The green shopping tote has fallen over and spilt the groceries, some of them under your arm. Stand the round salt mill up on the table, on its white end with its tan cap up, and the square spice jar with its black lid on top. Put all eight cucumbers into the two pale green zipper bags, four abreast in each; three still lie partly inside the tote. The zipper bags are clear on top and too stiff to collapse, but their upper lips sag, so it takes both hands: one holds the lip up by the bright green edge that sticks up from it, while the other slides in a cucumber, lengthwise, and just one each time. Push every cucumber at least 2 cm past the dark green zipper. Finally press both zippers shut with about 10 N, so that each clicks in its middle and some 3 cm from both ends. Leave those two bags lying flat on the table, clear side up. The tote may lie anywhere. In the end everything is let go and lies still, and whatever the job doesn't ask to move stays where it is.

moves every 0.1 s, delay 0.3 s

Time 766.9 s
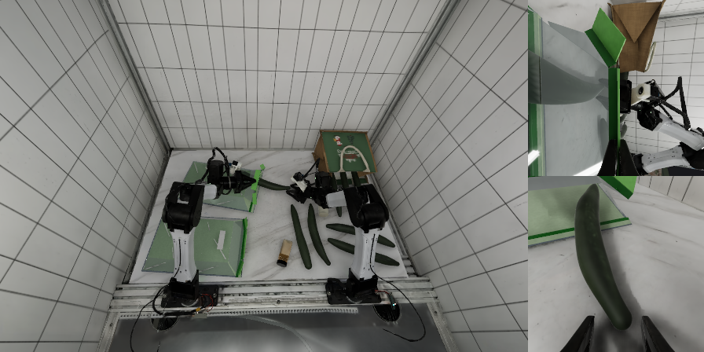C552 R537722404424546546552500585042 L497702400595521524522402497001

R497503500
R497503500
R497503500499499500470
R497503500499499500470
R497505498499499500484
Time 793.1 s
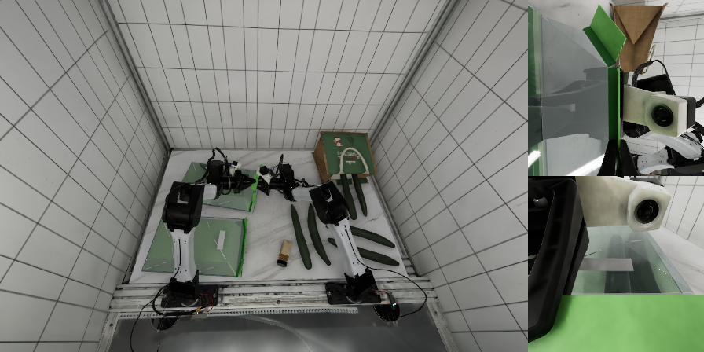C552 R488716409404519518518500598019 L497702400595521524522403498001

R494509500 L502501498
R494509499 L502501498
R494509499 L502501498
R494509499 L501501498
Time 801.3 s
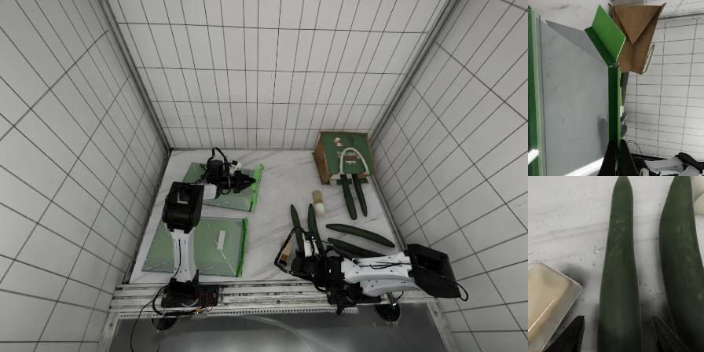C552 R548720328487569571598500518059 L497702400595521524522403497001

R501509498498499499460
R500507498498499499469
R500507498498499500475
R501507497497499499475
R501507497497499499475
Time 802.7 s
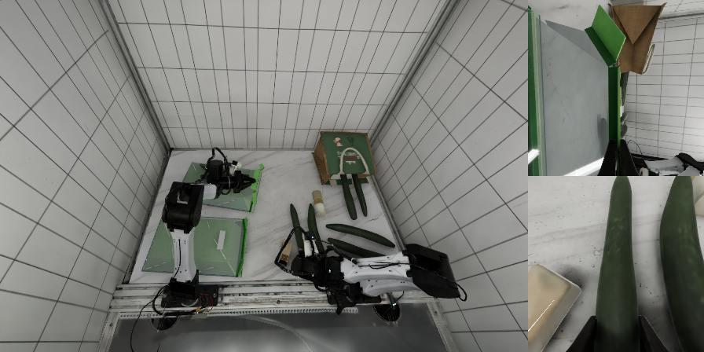C552 R548720328487569571598499519035 L497702400595521524522403497001

R481444536506462507490
R489460547510457507490
R487470547513450506490
R486478542512447506490
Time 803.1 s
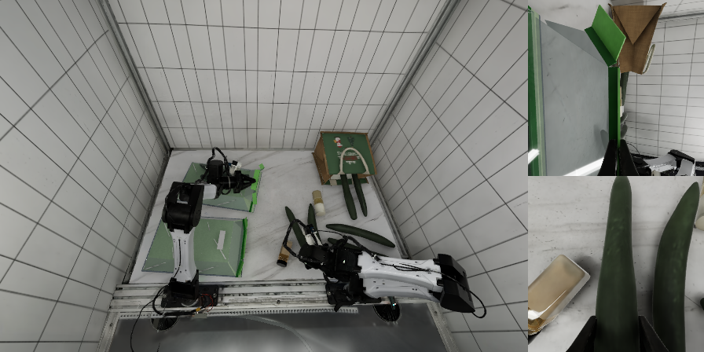C552 R550710328479578559593498536035 L497702400595521524522403497001

R485479541513446506490
R486475543513447508490
R488471546514449508490
R492473545512451508490
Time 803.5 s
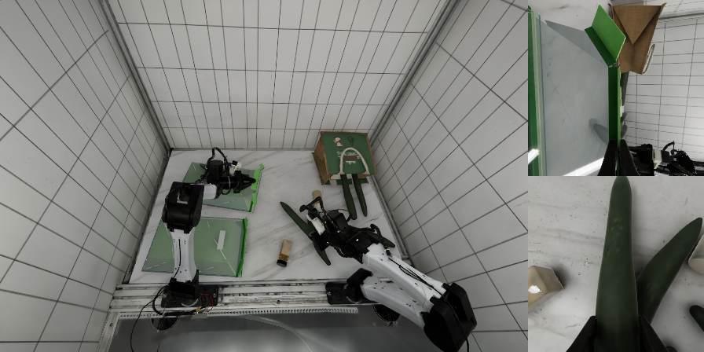C552 R557711342463582545579502561035 L497702400595521524522403497001

R498477544511454506490
R502481550509459504490
R504485553506463502490
R492488545506475501490
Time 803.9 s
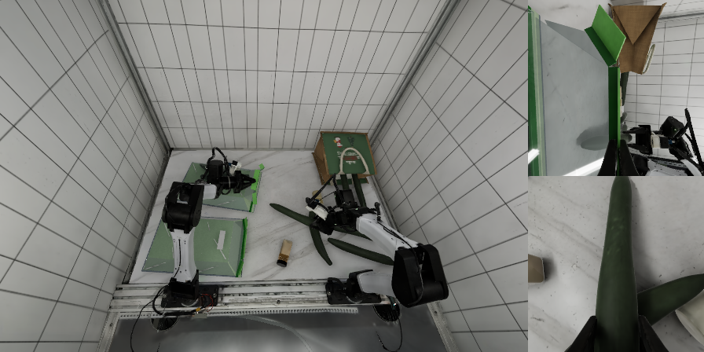C552 R560711358445581522544506589035 L497702400595521524522403497001

R480489533505486501490
R480489512503493502490
R483489504501496503490
R490489504501498503490
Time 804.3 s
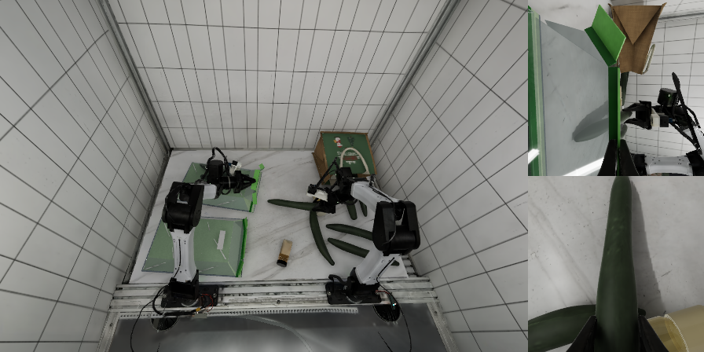C552 R562712374444582511522501598035 L497702400595521524522403497001

R493489504501499503490
R493489504501499503490
R493489504501499503490
R493489504501499503490
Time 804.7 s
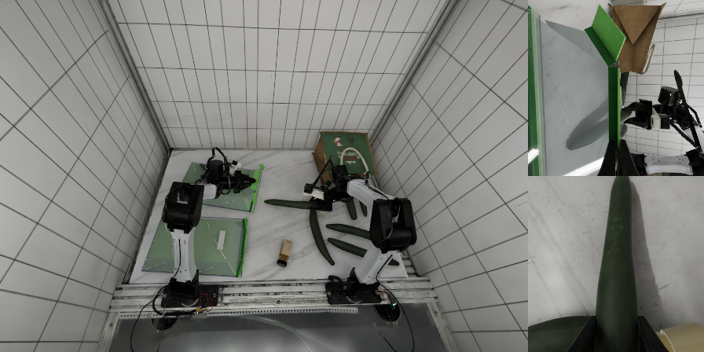C552 R559712375444582510518500598035 L497702400595521524522403497001

R494490503501499503490
R495493502
R496495501
R496497500
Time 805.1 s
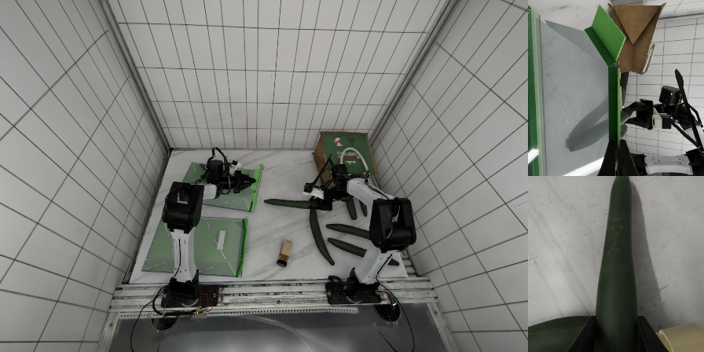C552 R559711376444582509517501598035 L497702400595521524522403497001

R496497500
R497498500
R498498500
hold
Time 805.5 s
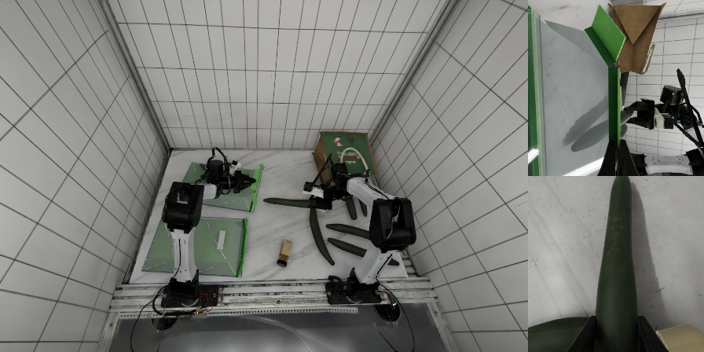C552 R558710376443582509517501599035 L497702400595521524522403497001

hold
hold
hold
R490501509502503500508
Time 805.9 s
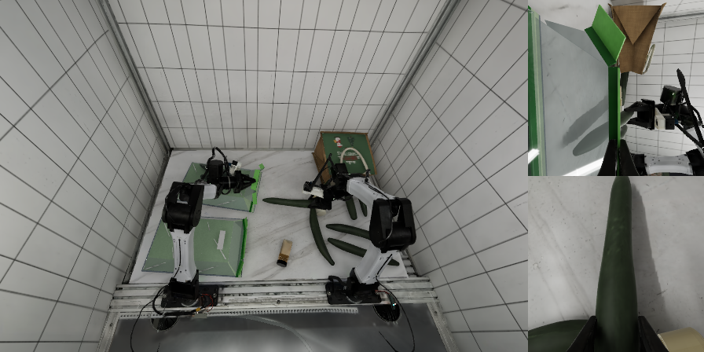C552 R557710376442581509517501599035 L497702400595521524522403497001

R480502517503507500500
R460504522504507502500
R448506524504507504500
R442507524504506506500
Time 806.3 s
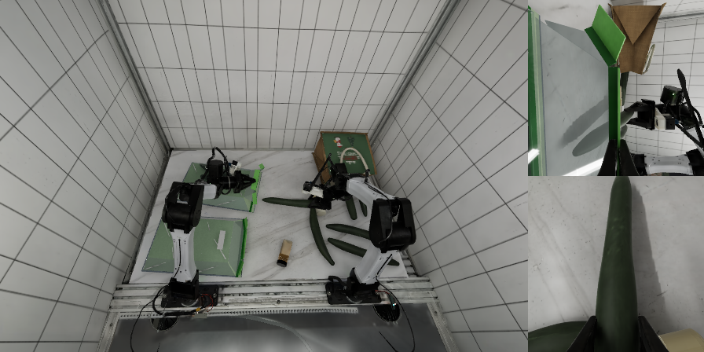C552 R556709376441580509517501599035 L497702400595521524522403497001

R440505524505505509500
R440503525506505511500
R439501525508505513500
R438500524508505514500
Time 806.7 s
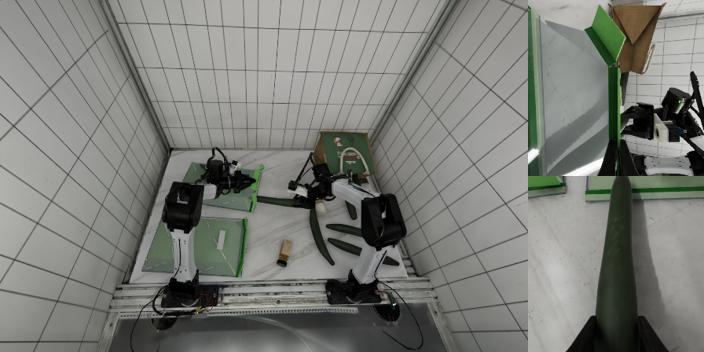C552 R538712378437578509518503598035 L497702400595521524522403497001

R437499525509504515500
R437499524509504515500
R438499524510504515500
R451499520509503511500
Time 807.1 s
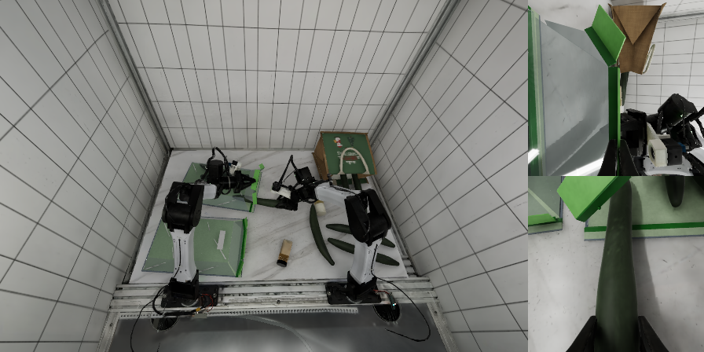C552 R519717379431572509518505598035 L497702400595521524522403497001

R464501515507503508500
R482502512506503503500
R494504510505503500500
R499505510504503499500
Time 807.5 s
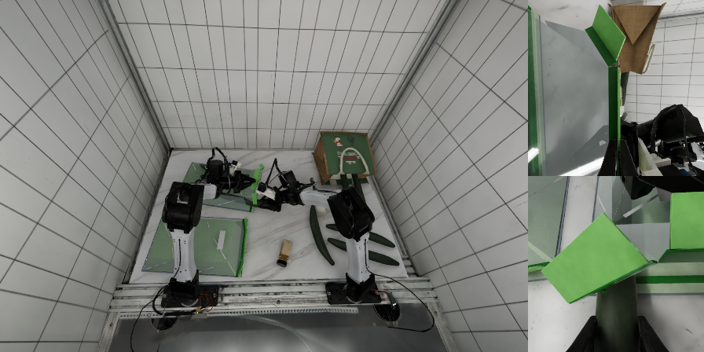C552 R502720381423563510516504599035 L497702400595521524522403497001

R500504510504503499500
R500504510504503499500
R500504510504503499500
R497500508505501501514
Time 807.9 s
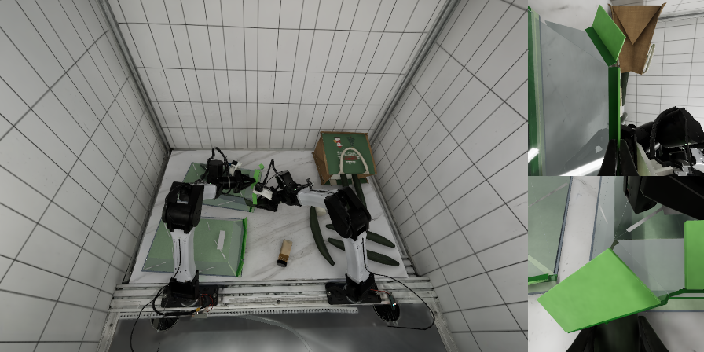C552 R499720381422561510515504599035 L497702400595521524522403497001

R494497506506498504513
R506495501508494508508
R520497496508491510500
R545504491507491512500
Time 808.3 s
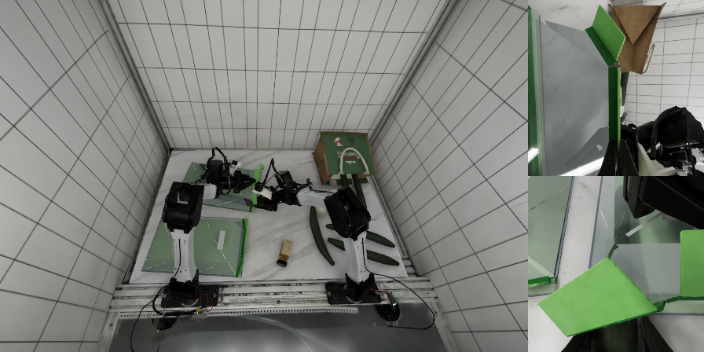C552 R498718381420560510514503599044 L497702400595521524522403497001

R566506490506492513500
R564507496505499508500
R551505502504503503500
R526500502505503500500
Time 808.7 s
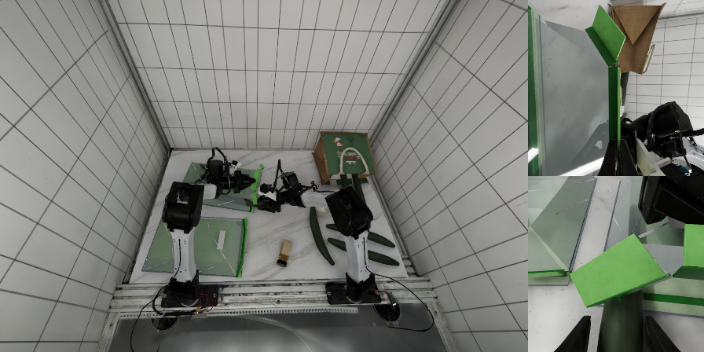C552 R504719379413549503505503600048 L497702400595521524522403497001

R511499498504501499500
R506499497503501498500
R506500498503502497500
R507501499502503497500
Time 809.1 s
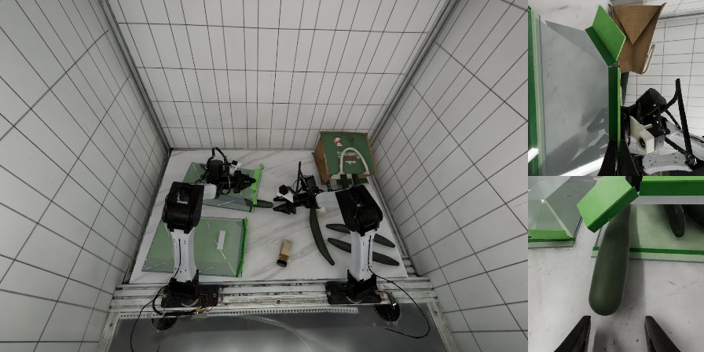C552 R518721380410543504506504600048 L497702400595521524522403497001

R507501499502503497500
R506502500502503497500
R504503502502503497500
R503504503501502497500
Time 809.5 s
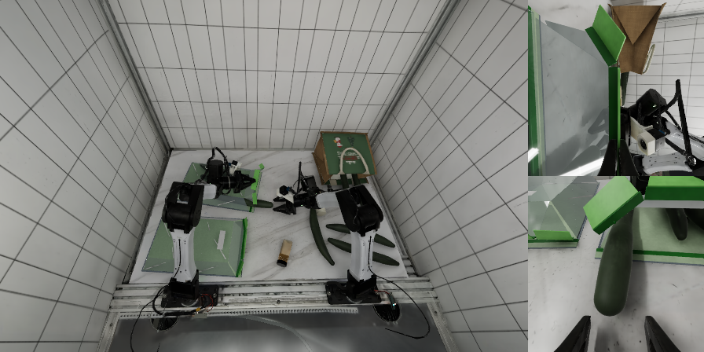C552 R518720379409542503505503600048 L497702400595521524522403497001

R503503502
R502502501
hold
hold
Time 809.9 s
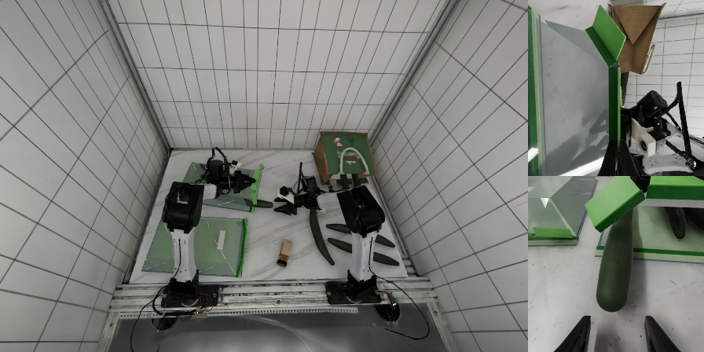C552 R519721379410544505506501600048 L497702400595521524522403497001

hold
hold
hold
hold
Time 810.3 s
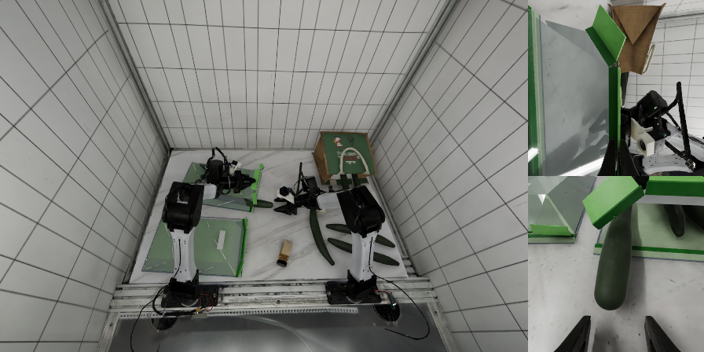C552 R519721379411545506507500600048 L497702400595521524522403497001

hold
R499498501
R492491503502503505500
R485483504503506509500
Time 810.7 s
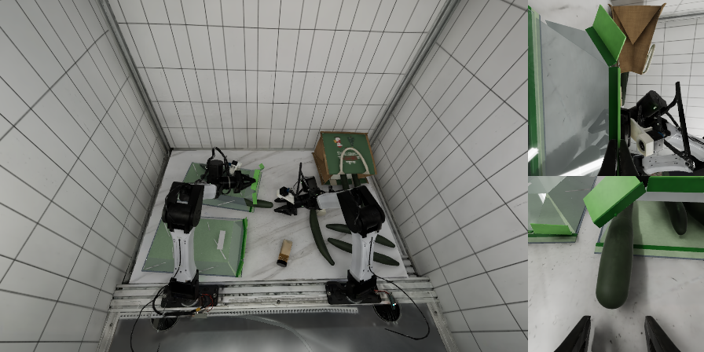C552 R520721379411545505507501600048 L497702400595521524522403497001

R482486502502505508500
R480492499501503505500
R484496499501500502500
R491500497
R496502498
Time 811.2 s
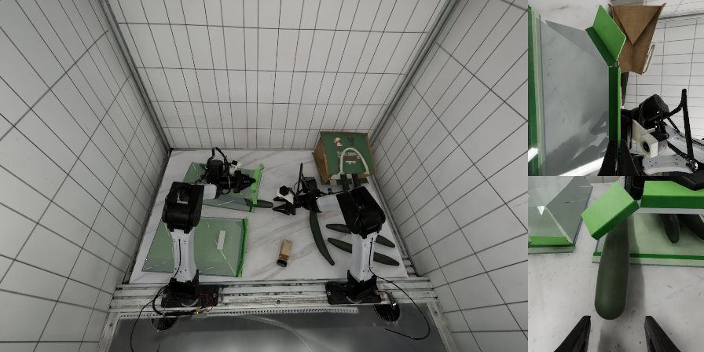C552 R517719379409541509510500599048 L497702400595521524522403497001

R497502499
R497502499
R497502499
R497502499499500501469
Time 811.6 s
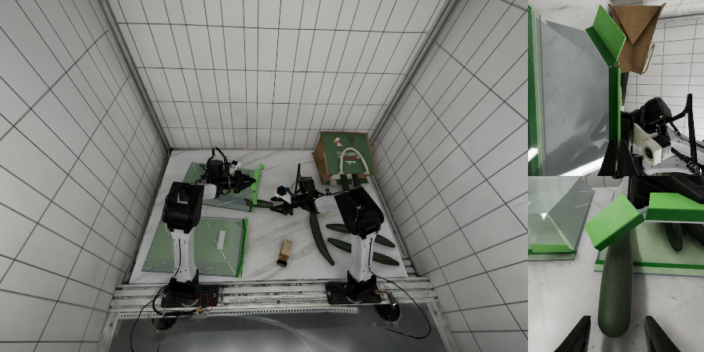C552 R515718379409540509510500600048 L497702400595521524522403497001

R497502498499500501469
R498503498499500500483
R499503498499499500490
R499503499499499500490
R499503499499499500490
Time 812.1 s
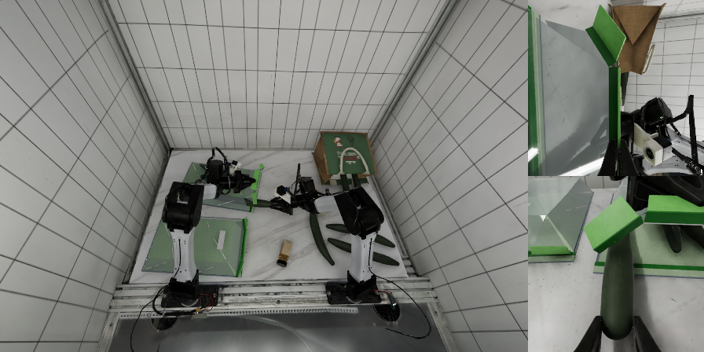C552 R514718379409539509510500599027 L497702400595521524522403497001

R499503499
R499503499
R499503499
R499502499
R499502499
R499502499
R499502499
R500502499
R500502499
R500502498
R500501498
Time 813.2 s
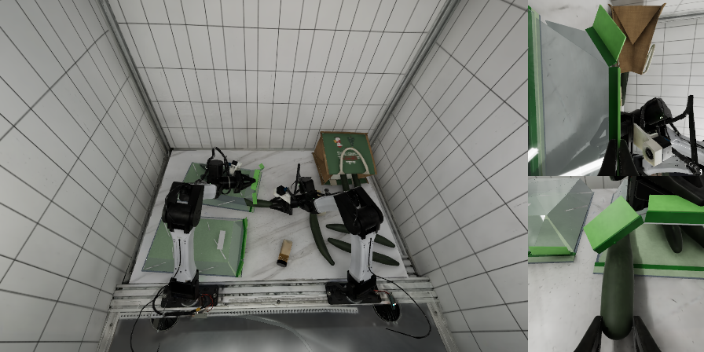C552 R514718379408539509510500600027 L497702400595521524522403497001

R500501498
R500502499
R500502498
R500501499
R500501499
hold
R500501499
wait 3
R489496505500501504505
R478490512501502508500
R462488518502502512500
R452485523503502514500
R447484526504502515500
R448484528505503514500
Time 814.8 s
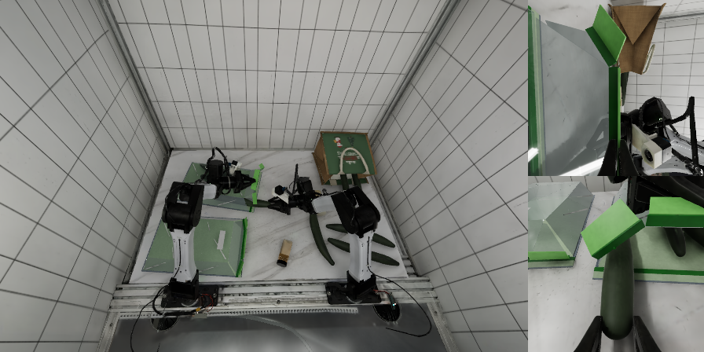C552 R510718380407537508509502600027 L496702400595521524522403497001

R449485529505504513500
R450487530506505511500
R461488526506505509500
R471488521506504507500
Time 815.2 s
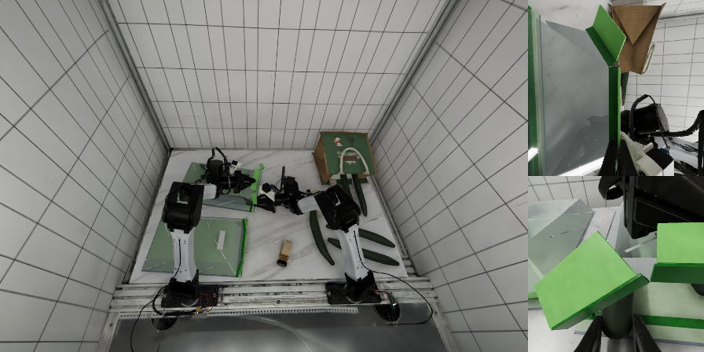C552 R493720383404527504506506600027 L496702400595521524522403497001

R487488515506504505500
R495490512505503504500
R499491510505504503500
R499491510505504503500
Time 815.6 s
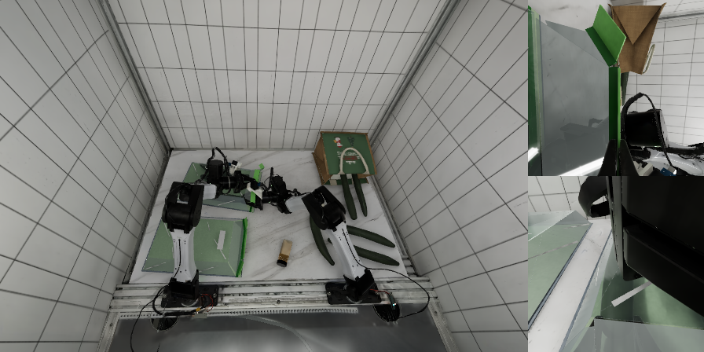C552 R480720387402521503504505600027 L496702400595521524522403497001

R499491510505504503500
R499491510505504503500
R499491510505504503514
R499491510504504503510
R499491508503503502505
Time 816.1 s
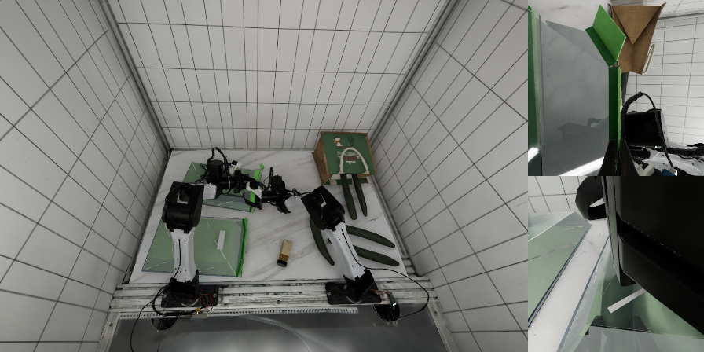C552 R479720387402521503504504600027 L496702400595521524522403497001

R499492503
R499493503
R500494502
R500494502
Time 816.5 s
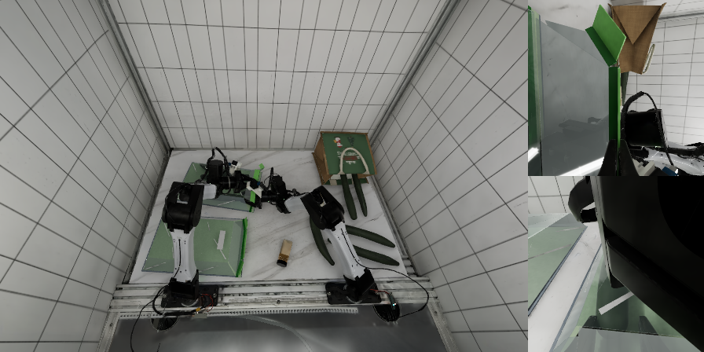C552 R479719389402519506506502600037 L496702400595521524522403497001

R501495501
R501496501
R500496501
R500496501
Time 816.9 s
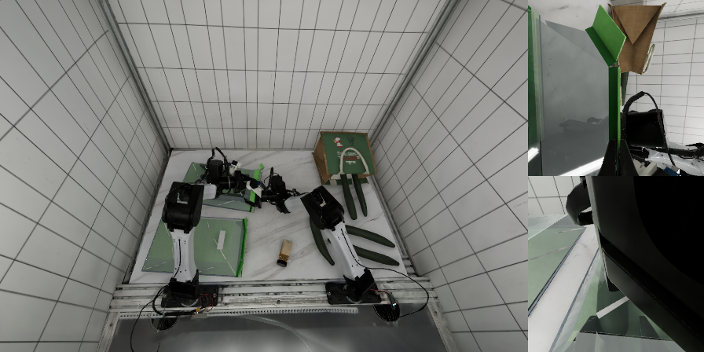C552 R479719389402519507507502600037 L496702400595521524522403497001

R501496501
R501496501
R501496501
R500497500
R501497500
R501497500
R500497500
R500497500
R500497500
R500497500
R501497500
R500497500
R500497500
R500497500
R500497500
R500498500
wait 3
R514496492503496502500
R528492485505493503500
R552495478502493502500
R570500477498495499500
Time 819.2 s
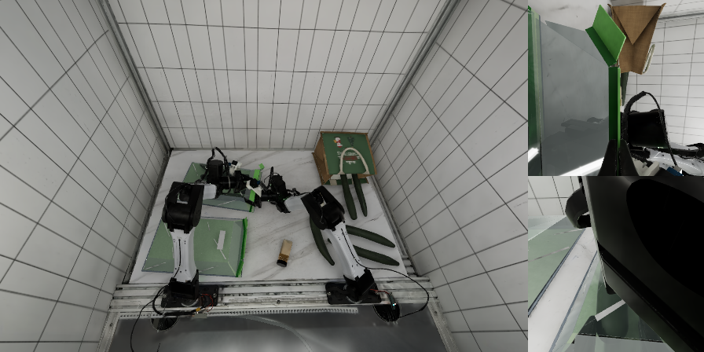C552 R479718390402519507507501600037 L496702400595521524522403497001

R579502481489506493500
R579501485482516487500
R570500473475523482507
R562503463471528478507
